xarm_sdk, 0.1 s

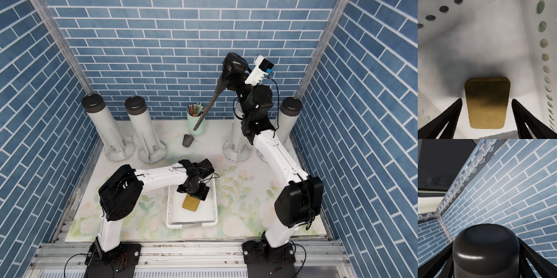R 494 -164 537, 87 24 42, 44 -75 -49, 86. L 242 -3 26, 8 -3 -100, -36 -93 0, 85. Camera -128 -57 881, 64 -2 -77, -1 -100 1
right.set_servo_cartesian([493.7, -163.6, 536.9, -49.7, -49.7, -107.3])
right.set_gripper_position(789)
left.set_servo_cartesian([242.1, -2.8, 26.4, 180.0, -5.1, -20.9])
left.set_gripper_position(783)

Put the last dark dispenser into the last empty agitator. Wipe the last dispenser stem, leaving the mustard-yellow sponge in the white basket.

right.set_gripper_position(409)
left.set_servo_cartesian([241.8, -2.7, 43.5, 179.8, -5.4, -20.9])
left.set_gripper_position(791)
